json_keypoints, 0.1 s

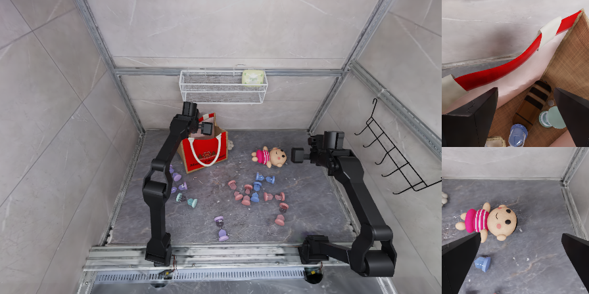R 353 -314 271, 74 -3 -67, -2 -100 1, 86. L 549 186 233, 71 -12 -69, -17 -98 -1, 59. Camera -122 81 885, 63 -2 -77, -1 -100 2
{"right": {"points": [264.0, -310.7, 352.0, 353.8, -260.9, 270.3, 351.3, -366.7, 271.8]}, "left": {"points": [463.1, 200.3, 315.8, 541.9, 147.0, 232.8, 555.5, 224.6, 233.3]}}

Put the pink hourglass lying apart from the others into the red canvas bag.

{"right": {"points": [263.9, -310.6, 352.1, 353.8, -260.8, 270.6, 351.4, -366.6, 272.0]}, "left": {"points": [463.1, 200.3, 315.8, 541.9, 146.7, 232.8, 555.6, 224.9, 233.3]}}
